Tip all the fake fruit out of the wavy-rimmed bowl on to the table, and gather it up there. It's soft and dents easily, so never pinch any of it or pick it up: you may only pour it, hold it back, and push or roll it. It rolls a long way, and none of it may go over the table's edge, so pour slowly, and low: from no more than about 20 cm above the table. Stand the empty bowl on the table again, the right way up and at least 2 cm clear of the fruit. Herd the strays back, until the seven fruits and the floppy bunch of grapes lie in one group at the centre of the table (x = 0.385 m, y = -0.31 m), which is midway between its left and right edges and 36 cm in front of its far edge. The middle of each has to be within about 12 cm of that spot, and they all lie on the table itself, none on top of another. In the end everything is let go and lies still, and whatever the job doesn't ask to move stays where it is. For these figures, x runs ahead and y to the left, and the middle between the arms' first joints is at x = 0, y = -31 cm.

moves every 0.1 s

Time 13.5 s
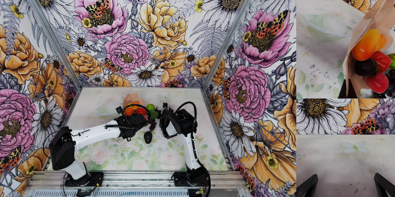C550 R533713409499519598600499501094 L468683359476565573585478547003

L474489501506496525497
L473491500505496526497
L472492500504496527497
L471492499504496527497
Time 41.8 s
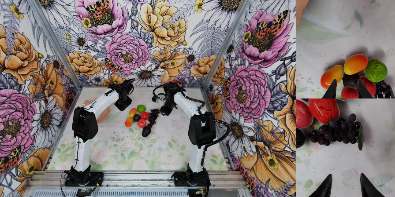C550 R532692381485598514548495588047 L460693389499597525568482571035

R506487492499497502500 L492482494
R502488494501497503500 L494485496
R501488496502498503500 L495485499
R501488498502498503500 L496484501503499498500
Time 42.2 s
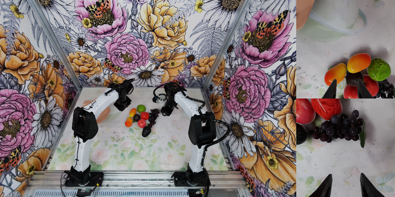C550 R532692380485598512547496588047 L459692388498597522568485571035

R501488498502499503500 L497484502503499498500
R501489498502499503500 L499486502503500498500
R501492499 L500490501
R500497499 L501497500
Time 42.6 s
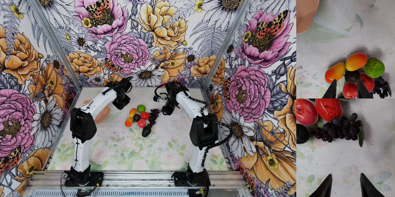C550 R533689380482597514546496589047 L458688388499597525568482571035

L501502500
R500503499 L501503500
R500503499 L501503500
R500503500 L501503500
R500503500 L501503500
R500503500 L501503500
R500503500 L501503500
R500503500 L500503500
R500503500 L500503500
R500503500 L500503500
R500503500 L500503500
R500503499 L500503500
R500503500 L500503500
R500503500 L500503500
R500502500 L500503500
R500503500 L500503500
R500502500 L500503500
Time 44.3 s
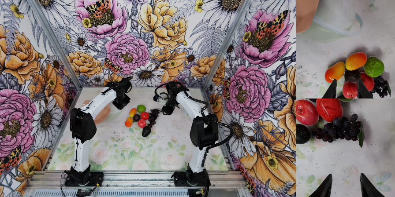C550 R532689380482597514546496589047 L459688388500597525568482571035

R500502500 L500503500
L500502500
L500502500
L500503500
L500502500
L500502500
L500502500
